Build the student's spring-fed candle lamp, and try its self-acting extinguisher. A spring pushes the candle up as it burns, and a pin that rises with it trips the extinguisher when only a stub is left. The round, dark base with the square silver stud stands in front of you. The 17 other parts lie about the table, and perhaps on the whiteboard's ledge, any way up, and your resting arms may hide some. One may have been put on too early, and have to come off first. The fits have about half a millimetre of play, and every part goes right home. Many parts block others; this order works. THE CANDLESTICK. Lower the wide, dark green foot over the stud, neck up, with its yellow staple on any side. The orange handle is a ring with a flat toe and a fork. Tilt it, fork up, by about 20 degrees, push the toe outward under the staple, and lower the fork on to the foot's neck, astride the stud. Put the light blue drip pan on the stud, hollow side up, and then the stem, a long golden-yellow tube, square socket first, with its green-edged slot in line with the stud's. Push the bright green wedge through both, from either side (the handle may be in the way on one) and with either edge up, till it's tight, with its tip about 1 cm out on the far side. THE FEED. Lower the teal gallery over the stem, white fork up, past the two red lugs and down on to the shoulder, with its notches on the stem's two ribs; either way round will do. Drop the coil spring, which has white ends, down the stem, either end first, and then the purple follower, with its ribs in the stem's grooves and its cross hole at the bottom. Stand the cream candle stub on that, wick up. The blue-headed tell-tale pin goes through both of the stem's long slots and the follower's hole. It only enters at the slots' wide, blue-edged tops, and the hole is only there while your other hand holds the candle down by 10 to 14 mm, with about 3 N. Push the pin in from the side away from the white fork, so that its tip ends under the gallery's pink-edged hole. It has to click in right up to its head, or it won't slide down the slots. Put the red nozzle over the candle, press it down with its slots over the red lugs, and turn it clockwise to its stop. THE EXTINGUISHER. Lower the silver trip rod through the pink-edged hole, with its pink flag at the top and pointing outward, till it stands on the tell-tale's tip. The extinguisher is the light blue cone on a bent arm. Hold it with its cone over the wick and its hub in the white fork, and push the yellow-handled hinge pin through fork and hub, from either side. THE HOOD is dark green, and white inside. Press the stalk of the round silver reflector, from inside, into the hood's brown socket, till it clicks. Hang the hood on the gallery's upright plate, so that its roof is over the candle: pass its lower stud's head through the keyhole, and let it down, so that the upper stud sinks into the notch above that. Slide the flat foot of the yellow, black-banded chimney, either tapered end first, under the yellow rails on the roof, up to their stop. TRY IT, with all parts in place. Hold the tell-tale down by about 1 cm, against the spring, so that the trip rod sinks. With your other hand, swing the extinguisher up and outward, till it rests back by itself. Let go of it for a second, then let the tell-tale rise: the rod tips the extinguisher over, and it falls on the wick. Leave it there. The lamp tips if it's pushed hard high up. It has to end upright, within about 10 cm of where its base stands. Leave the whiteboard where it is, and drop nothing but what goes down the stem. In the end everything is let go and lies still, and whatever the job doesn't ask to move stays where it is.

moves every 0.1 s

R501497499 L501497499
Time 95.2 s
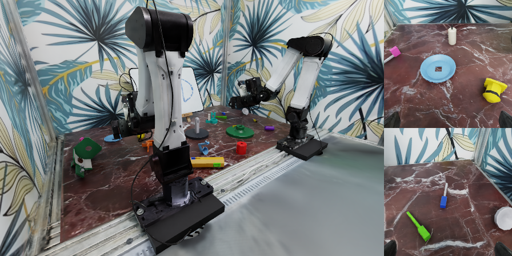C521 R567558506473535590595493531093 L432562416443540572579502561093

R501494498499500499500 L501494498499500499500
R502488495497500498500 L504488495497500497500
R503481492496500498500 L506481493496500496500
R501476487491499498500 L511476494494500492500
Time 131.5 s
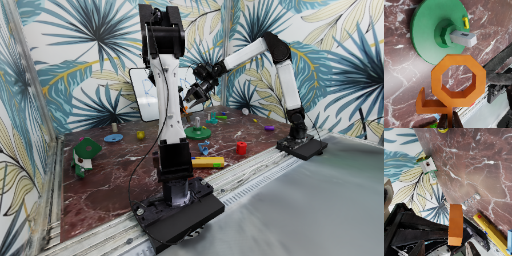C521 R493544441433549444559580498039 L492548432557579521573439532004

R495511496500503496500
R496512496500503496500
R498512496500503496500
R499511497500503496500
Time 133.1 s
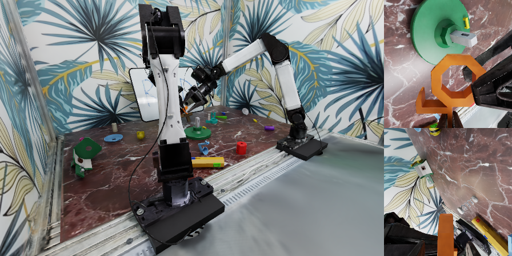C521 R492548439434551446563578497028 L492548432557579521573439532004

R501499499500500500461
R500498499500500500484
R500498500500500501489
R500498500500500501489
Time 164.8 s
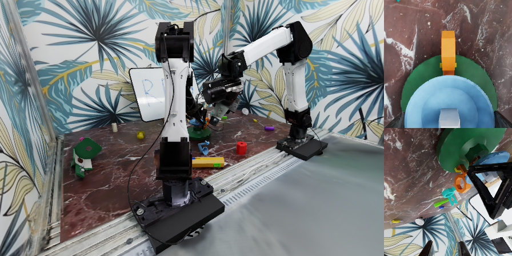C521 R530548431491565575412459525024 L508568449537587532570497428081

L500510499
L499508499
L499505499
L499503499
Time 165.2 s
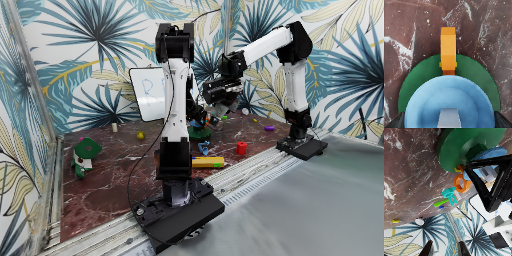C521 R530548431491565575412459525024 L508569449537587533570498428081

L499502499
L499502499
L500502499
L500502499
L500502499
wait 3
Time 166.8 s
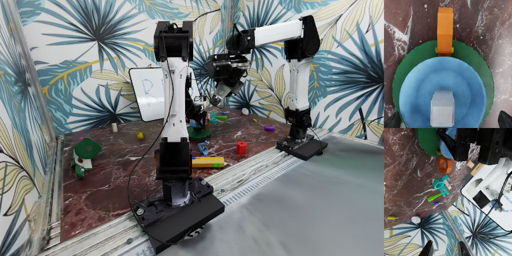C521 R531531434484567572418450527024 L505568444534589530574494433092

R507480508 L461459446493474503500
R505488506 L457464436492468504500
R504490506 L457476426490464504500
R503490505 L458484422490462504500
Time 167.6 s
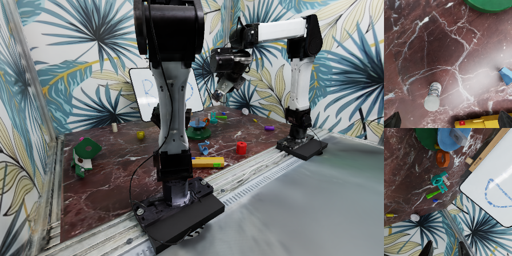C521 R532528435483567572418450527024 L484558403509595530599493492092

R500496502 L479514429494455500500
R499498501 L487516439495452496500
L502516459495448488500
L514515473495445482500
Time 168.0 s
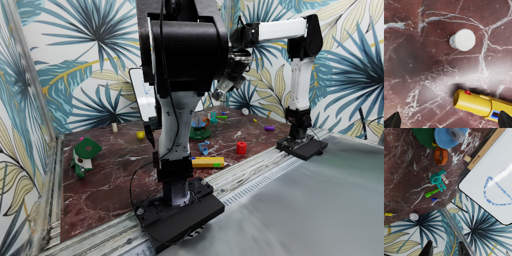C521 R533527436483566573418449527024 L480564383500597525590489543092

L526511488491442476500
L535509496489441472500
L541508500484439471500
L543504501482438473500
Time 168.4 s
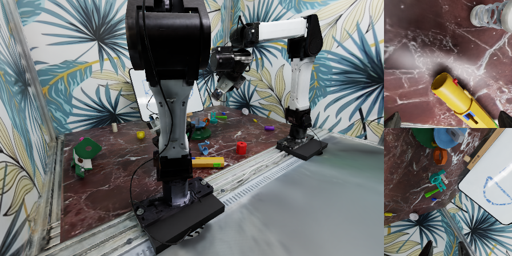C521 R532526436483566573419449527024 L487570380511598515556482581092

L540499503482444478500
L535496505483451483500
L525495505487464489500
L518494504490475492500
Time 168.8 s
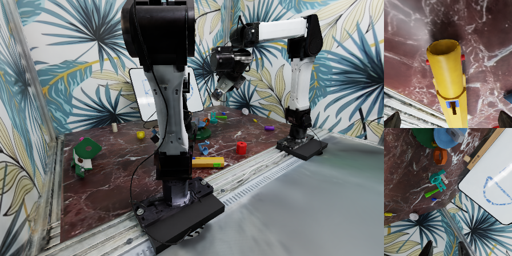C521 R532526436483566573419449527024 L498573380524597502507496600092

L510493504496485496500
L506492504499491497500
L504492503500496498500
L503492503
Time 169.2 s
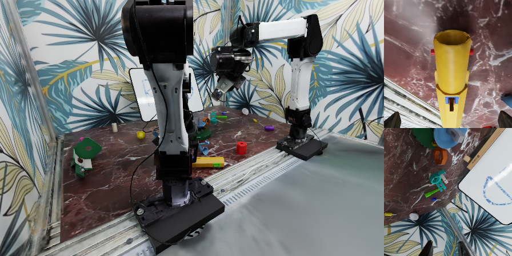C521 R532526436483566573419449527024 L499573380526596502497499600092

L502493503
L502493503
L501494501
L501496499
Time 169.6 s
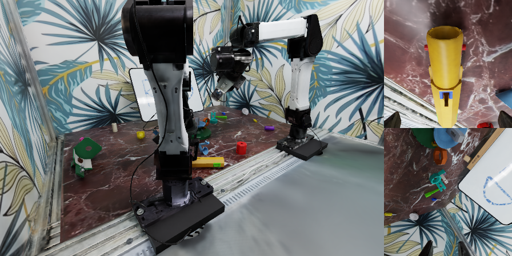C521 R532526436483566573419449527024 L500571381527596503496498600092

L500498497
L500498497
L500499499
hold
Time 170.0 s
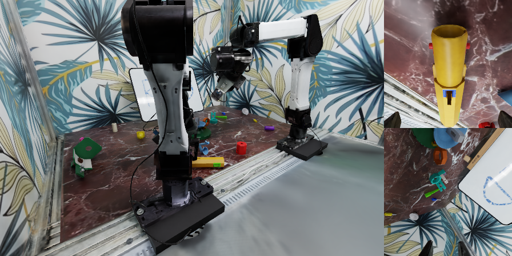C521 R532526436483566573419449527024 L500571381527596502496499600092

hold
hold
L501502501501500501462
L501505502501500501462
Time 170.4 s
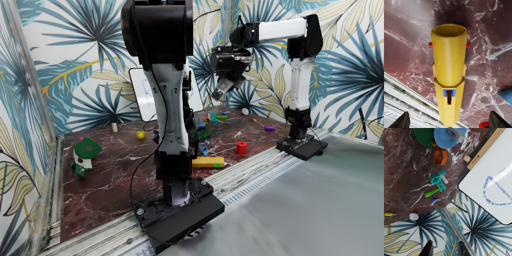C521 R532526436483566573419449527024 L500571381527596502496499600074

L502510503502499500480
L502515504
L503520503502499501500
L504522502
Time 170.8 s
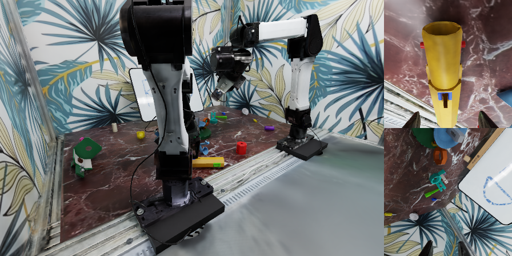C521 R532526436483566573419449527024 L501573382527596504497496600054

L504522502
L503521502
L501517502
L500516500
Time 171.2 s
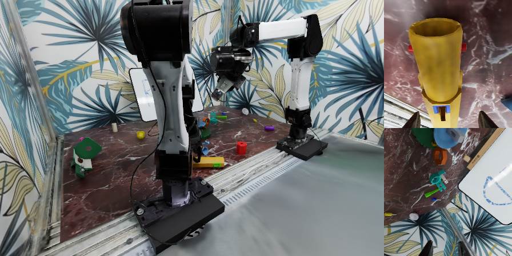C521 R532526436483566573419449527024 L503577383528596505497495600054

L500516499
L500518497
L500516497
L499515495
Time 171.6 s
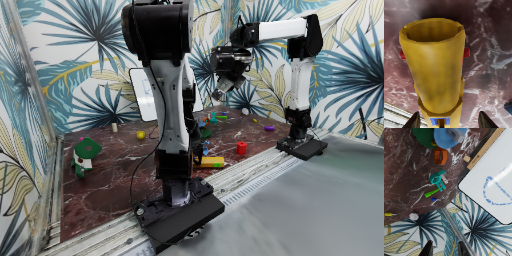C521 R532526436483566573419449527024 L504579382528596505497495600054

L499514494498499501500
L498513493
L498511495
L498509495
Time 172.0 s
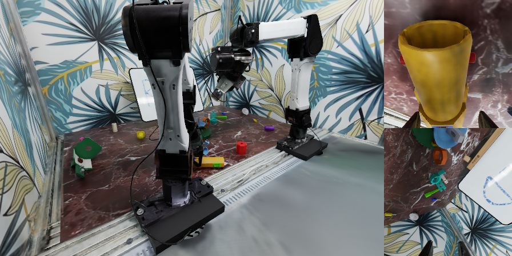C521 R532526436483566573419449527024 L504581382528596505497495600054

L498509495
L498509495
L498509495
L498507496
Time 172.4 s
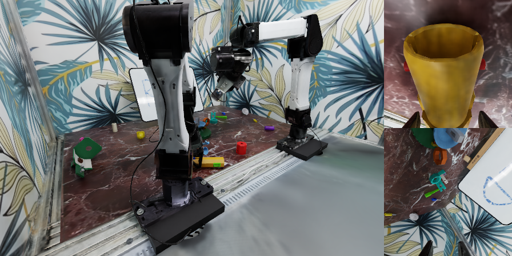C521 R532526436483566573419449527024 L504582381528596504497497600054

L498504498
L499501500
hold
hold
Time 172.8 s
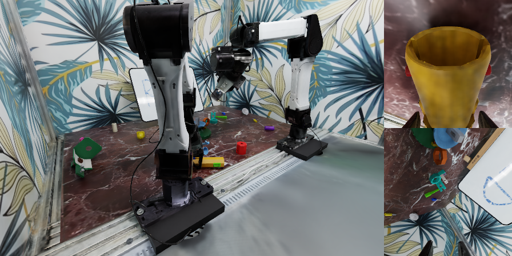C521 R532526436483566573419449527024 L504583381528596504496497600054

hold
L499500500499500501460
L499500500499500500460
L500500500500500500465
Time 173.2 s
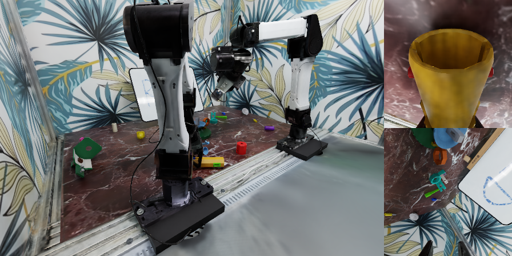C521 R532526436483566573419449527024 L504583381527596504496497600034

L500500500500500500467
L500500500500500500467
L500500500500500500467
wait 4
R499505501496501503500 L499498501
R498511502491502507500 L497495503
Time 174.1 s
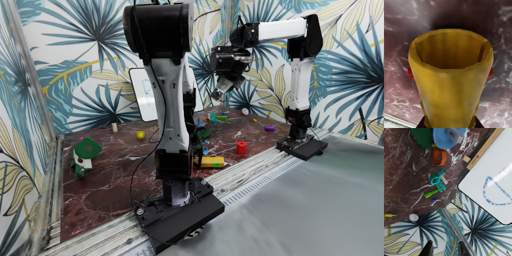C521 R532527436482566573420448528024 L504583381527596504496497600034

R493520504482502517500 L493489505498501501490
R490525505473501525500 L489482507497503502490
R478516505468496539500 L479471509498506506490
R463506503466491551500 L471463506498510510490
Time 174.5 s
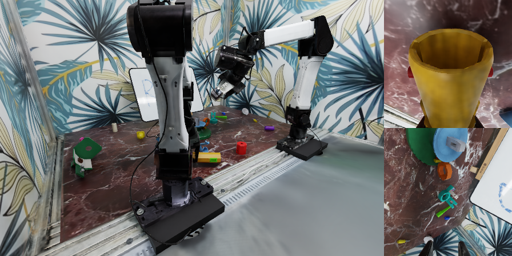C521 R534536442471576558434440545024 L500578384524597502497499600034

R453493502472485558500 L465454504501516512490
R446481503480481560500 L463447502503521514490
R448478504490479555500 L469441511510526508490
R455478507498480551500 L477438521516529502490
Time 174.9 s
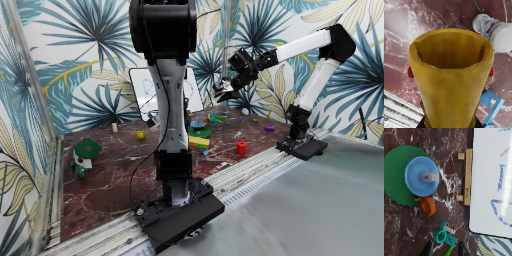C521 R527541448434563540461425554024 L490562390514599506513492599034

R468486506502482540500 L484437535523532495490
R479490505504485532500 L492437544529535489490
R486489501504488523500 L494434550534537488490
R492493499503491516500 L494433552537538488490
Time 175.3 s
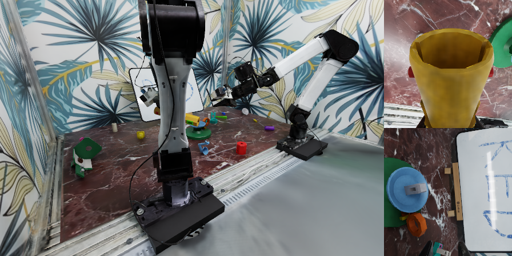C521 R524545452419547534473418550024 L483543404524593527537466586034

R493491496502493512500 L491430550542538492490
R494492495501494509500 L488425547545537496490
R493491494501495507500 L483420544550536503490
R494492494500496506500 L478415543553535508490
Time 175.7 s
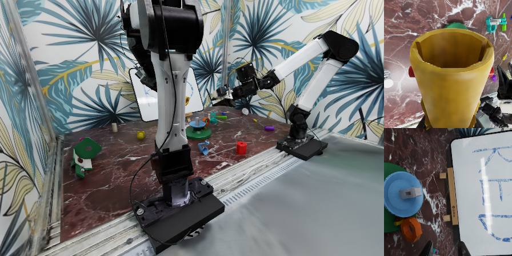C521 R524544453416543533476416549024 L477526415537580547554440559034

R496495495500497505500 L476421544555533516490
R496495495500497504500 L475426548556532522490
R497496495500497504500 L486445556554531528490
R498497496500498503500 L493459564553530531490
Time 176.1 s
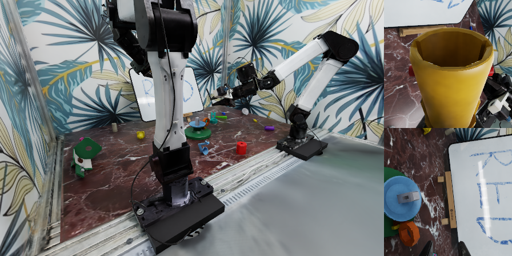C521 R523543452414540531478415548024 L467509429541559570576435510034

R499499498 L514480566550531531490
L532497566547531529490
L550506559546531528490
L556504554548530527490
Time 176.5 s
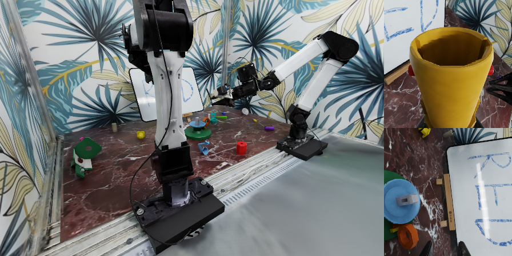C521 R522543451413539531479415548024 L479518445551546573585457469034

L561501541548528524490
L565500531547527521490
L561500516541524516490
L555499508535521512490
